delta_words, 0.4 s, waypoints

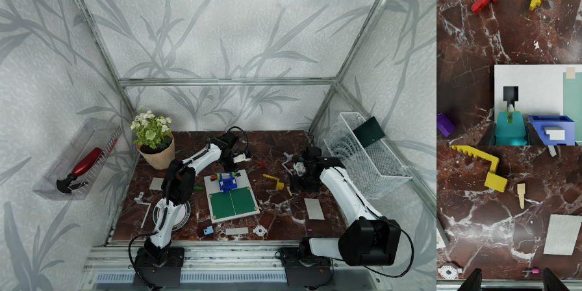R 357 749 369, 0 99 13, 100 0 0, 59. L 84 813 524, 43 90 10, 20 1 -98, 27. Camera 902, 0 77 64, 100 1 0

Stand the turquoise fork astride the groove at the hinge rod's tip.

R tipaway 0 open 1 L left 1 down 14 near 1 tipaway 0 close 27
